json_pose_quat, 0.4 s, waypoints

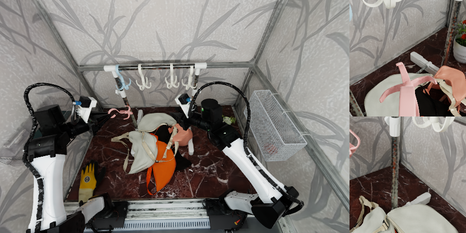R 310 -54 425, 61 77 -22, 79 -61 8, 34. L 287 236 436, 71 -65 -28, -68 -73 -2, 9. Camera -116 -52 897, 65 0 -76, -2 -100 -1
{"right": {"position": [0.310, -0.054, 0.425], "rotation": [0.251, -0.688, -0.367, -0.574], "gripper": 0.034}, "left": {"position": [0.287, 0.236, 0.436], "rotation": [0.210, 0.743, -0.299, 0.561], "gripper": 0.009}}

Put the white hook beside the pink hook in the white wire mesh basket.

{"right": {"position": [0.336, -0.058, 0.459], "rotation": [0.176, -0.691, -0.251, -0.654]}, "left": {"position": [0.282, 0.296, 0.451], "rotation": [0.157, 0.769, -0.204, 0.585], "gripper": 0.000}}
